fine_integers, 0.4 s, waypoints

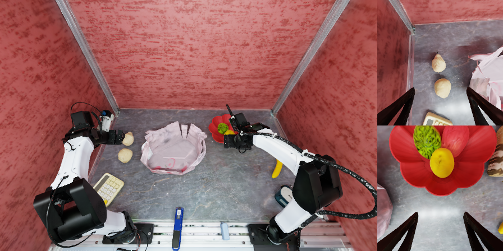R 379 -185 113, 36 -3 -93, -7 -100 0, 79. L 380 421 191, 63 -6 -77, -9 -100 0, 95. Camera -51 59 798, 63 0 -77, 0 -100 1
37883,-18506,11289,30723,-1081,5661,7941,37992,42077,19086,29268,-1245,10445,9468

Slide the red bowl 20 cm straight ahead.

37929,-18505,11070,30735,-1049,5568,7988,37991,42077,19085,29268,-1245,10442,9556
